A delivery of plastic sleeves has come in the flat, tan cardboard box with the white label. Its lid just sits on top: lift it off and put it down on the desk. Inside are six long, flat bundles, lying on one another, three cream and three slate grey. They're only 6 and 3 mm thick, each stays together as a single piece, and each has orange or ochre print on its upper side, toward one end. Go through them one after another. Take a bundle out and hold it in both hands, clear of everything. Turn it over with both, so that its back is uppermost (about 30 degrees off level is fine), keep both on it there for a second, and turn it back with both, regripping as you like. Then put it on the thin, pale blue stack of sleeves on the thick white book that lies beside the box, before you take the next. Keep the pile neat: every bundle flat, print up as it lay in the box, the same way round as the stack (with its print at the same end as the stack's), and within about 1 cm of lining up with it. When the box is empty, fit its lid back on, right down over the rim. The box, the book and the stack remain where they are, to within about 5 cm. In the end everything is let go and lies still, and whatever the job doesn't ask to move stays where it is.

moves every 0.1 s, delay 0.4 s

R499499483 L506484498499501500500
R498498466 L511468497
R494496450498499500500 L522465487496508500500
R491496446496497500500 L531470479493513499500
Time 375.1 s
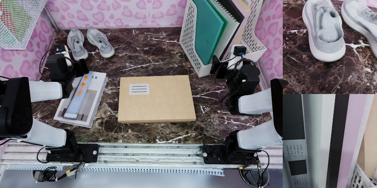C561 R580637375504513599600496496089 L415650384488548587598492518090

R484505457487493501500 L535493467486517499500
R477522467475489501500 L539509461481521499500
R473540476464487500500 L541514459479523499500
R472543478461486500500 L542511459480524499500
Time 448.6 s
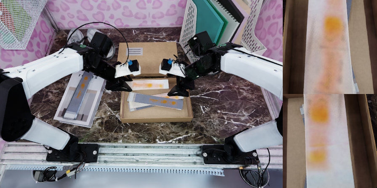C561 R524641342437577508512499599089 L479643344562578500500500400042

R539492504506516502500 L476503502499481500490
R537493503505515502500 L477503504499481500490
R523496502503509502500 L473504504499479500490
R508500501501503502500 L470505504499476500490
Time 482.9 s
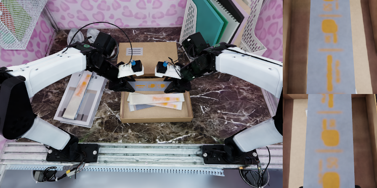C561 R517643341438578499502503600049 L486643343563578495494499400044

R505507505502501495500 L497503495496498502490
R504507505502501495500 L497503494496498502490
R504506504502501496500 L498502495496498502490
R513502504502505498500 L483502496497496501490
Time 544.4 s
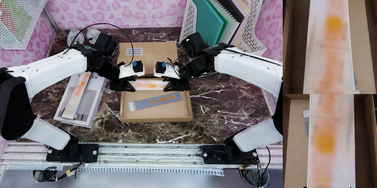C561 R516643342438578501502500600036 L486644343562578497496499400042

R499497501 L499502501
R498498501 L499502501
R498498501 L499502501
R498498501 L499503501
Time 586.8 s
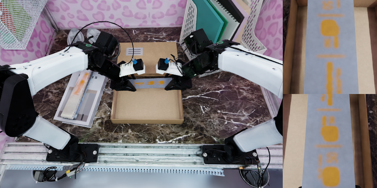C561 R517640342436577502502499600045 L487643343563577495496496400044

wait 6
L501500501501500500514
L501500501501500500510
L500500501501500500508
L496503499
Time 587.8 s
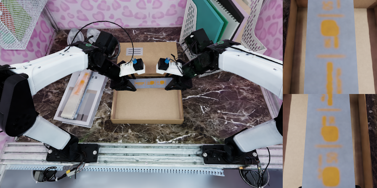C561 R517640342436577502502499600045 L487643344564577495496496400044

L495505497498499503500
L495505496498499503500
L494500496500499502500
L494494496502498501500
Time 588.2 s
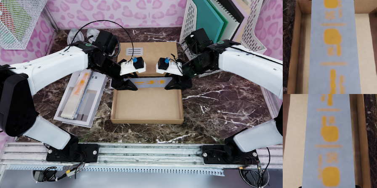C561 R517639343436577503503498600045 L489641345566575496495499400054

L494494497
L494495497
L494500497
L494503498
L494503498499499503500
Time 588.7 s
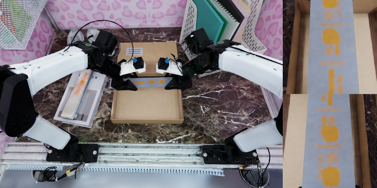C561 R517639343436577503503498600045 L489641345566575496495500400054

L494503497
L495503498
L496502499
L497501500
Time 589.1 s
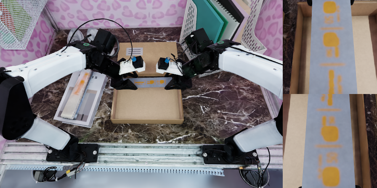C561 R517639343436577503503499600045 L489639344567574498495501400054

L498501500
hold
hold
hold
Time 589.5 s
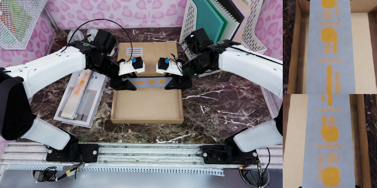C561 R517639343436577503503499600045 L488640344565576497496500400054

L500500500500500499471
L500500500500500499471
L501500499500500499482
L501499500500500499482
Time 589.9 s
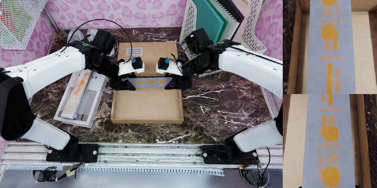C561 R517639343436577503503499600045 L487640344565576498496501400054

L501499500500500499482
R501500499500500500540
R501500499500500500540
R500500499500500500534
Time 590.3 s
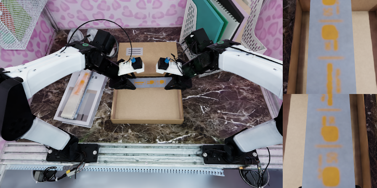C561 R517639343436577503502499600045 L487640344565576498496501400044

R500500499500500500507 L502498501
L502498501
L502498501
L502498500
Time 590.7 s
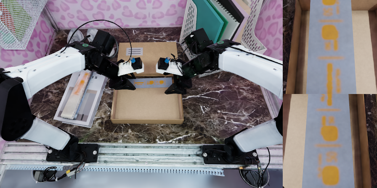C561 R517639343436577503502499600084 L487641344565576498496500400044

L501498500
R514494503502505501500 L486499500500497500514
R528489507505511502500 L471500499500495500510
R536486509506514503500 L462501498500493500508
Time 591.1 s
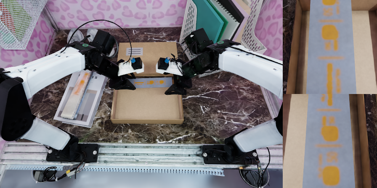C561 R517639343436577503502499600089 L487640344565576498496500400044

R529493515502517502500 L462503494499488501500
R518502523497519501500 L466505491498484501500
R509511530492522501500 L466506491497480501500
R505516537490524500500 L465506496497476502500
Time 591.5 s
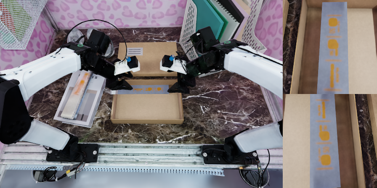C561 R524635345435575512512494599089 L480640346566575504503502400054

R504517542489526499500 L464507500497474503500
R503514546490527499500 L463509501497473503500
R503509548492528500500 L462509502497472503500
R503508549492528500500 L461510502497472504500
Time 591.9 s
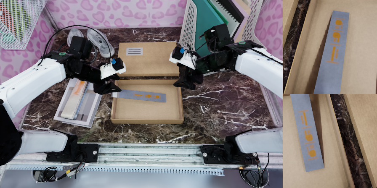C561 R527634349435574520527498596089 L471640343566574513517502402054

R504510548491528500500 L460509502497472504500
R504511549491528500500 L460509501497472504500
R505512547491528499500 L459510500497472503500
R505512547491529499500 L459510499497472503500
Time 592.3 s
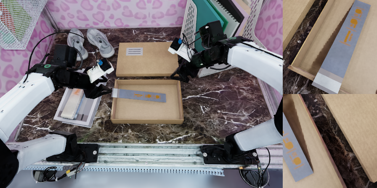C561 R527638360440576525549510586089 L460640343560575528542501409054

R505512547491529499500 L459511499496472503500
R505513546491529499500 L459510499496472503500
R508521545492526499500 L460510498495472503500
R512529543492524498500 L460511497495473503500
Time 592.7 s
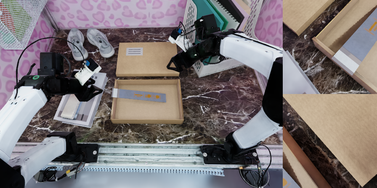C561 R527640374447579530571521567089 L447642343549575545567501426054

R512527533494518498500 L470510496495479503500
R515531530497512498500 L469511495495479502500
R515532527501507498500 L467510495495478502500
R512525524503504498500 L471509496496481502500
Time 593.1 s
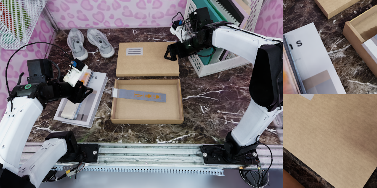C561 R527643385453582534583527548089 L438642344537575555583501444054

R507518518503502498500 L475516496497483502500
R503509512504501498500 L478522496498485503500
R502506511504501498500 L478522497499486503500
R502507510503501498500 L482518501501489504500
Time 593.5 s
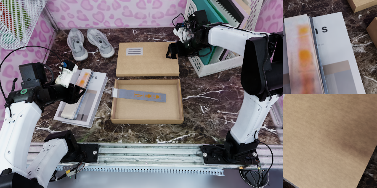C561 R532653393458584534588530536089 L428643344523576561593501464054

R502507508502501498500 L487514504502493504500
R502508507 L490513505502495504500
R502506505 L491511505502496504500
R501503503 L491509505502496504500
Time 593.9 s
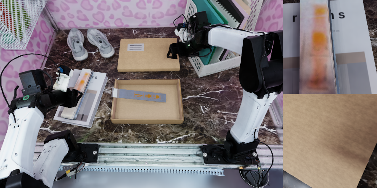C561 R532653394458584535589530536089 L424649342518577561596500473054

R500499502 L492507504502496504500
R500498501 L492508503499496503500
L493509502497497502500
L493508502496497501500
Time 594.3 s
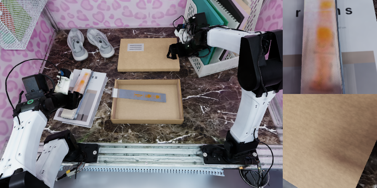C561 R533655395459584536589528535089 L423653342516576563597501475054

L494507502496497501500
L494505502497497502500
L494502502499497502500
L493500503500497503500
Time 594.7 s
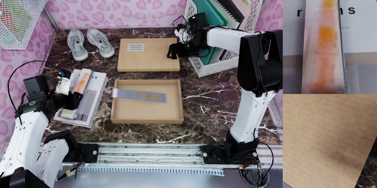C561 R533655396460584537590528535089 L423655343515576563597501476054

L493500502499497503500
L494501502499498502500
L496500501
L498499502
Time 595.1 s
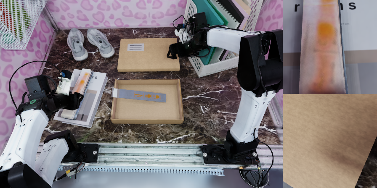C561 R533655396460584537589528535089 L423656343515577561597500476054

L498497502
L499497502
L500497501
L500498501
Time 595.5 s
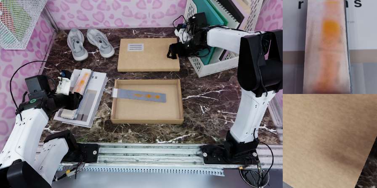C561 R533655396460584537589528535089 L422657343513579561597501478054

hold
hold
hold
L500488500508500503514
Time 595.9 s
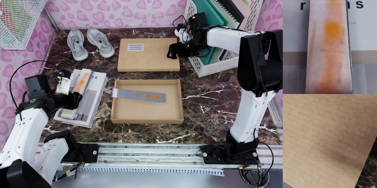C561 R533655396460584537589528535089 L421657343512578561598502478054

L500476501515500505514
L508470501516504506508
L516475499511508506500
L527488497498514504500
L533492497491518503500
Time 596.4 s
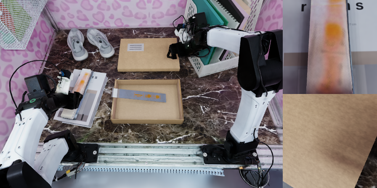C561 R533655396460584537589528535089 L421654344512576564597504478063

L535489499488520504500
L536492498487521505500
L536494495486522505500
L535494494486522506500
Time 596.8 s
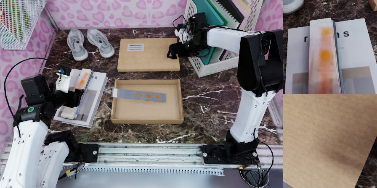C561 R533655396460584537590528535089 L427644345515567573594513470067

L534493494486522506500
L535494493487522506500
L535496492487522506500
L535498491488523506500
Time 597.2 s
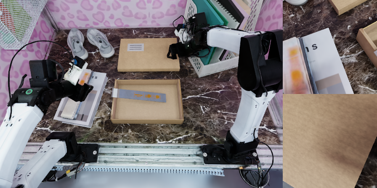C561 R533655396460584536589528535089 L439638346528574561584512447067

L535499492490524506500
L536501492491525506500
L538504492492526506500
L539505491492527505500
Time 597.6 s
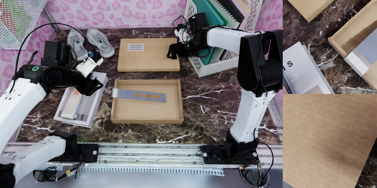C561 R533655396460584536589528535089 L452635347536582544568508428067

L539505492493527505500
L539504491493527504500
L539504491493527504500
L538504490492528504500
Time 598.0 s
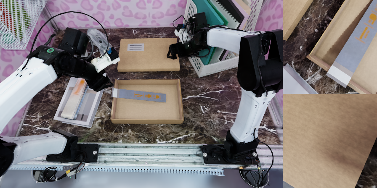C561 R533655396460584536589528535089 L464633347539587529548507413067

L536504489492527504500
L533505488492526504500
L520505485493519503500
L509505484494512502500
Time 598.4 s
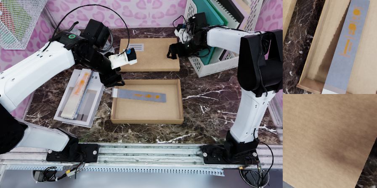C561 R533655396460584536589528535089 L477633348541590515524506403067

L500505484494506501500
L500504486494504501500
L500503487495504500500
L501503488495503500500
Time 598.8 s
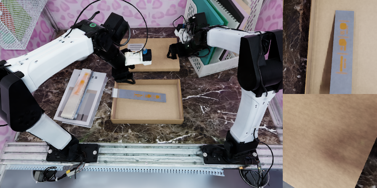C561 R533655396460584536589528535089 L487633349540592505503505400067

L501503489495503500500
L501503492496502500500
L500503495
L500502498
